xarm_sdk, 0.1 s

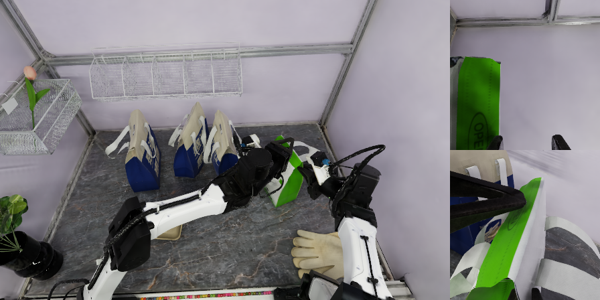R 323 -316 228, 83 48 -27, 54 -82 20, 8. L 356 -266 298, 72 -69 -5, 2 -5 100, 39. Camera -88 -67 824, 64 -1 -77, -4 -100 -2
right.set_servo_cartesian([323.2, -316.2, 227.8, 143.7, -70.7, 68.0])
right.set_gripper_position(73)
left.set_servo_cartesian([356.3, -266.4, 298.0, 92.9, -1.0, 46.0])
left.set_gripper_position(352)

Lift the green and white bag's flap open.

right.set_servo_cartesian([323.3, -316.5, 227.9, 143.8, -70.7, 67.7])
right.set_gripper_position(62)
left.set_servo_cartesian([354.8, -266.3, 293.3, 93.9, -1.2, 45.6])
left.set_gripper_position(359)
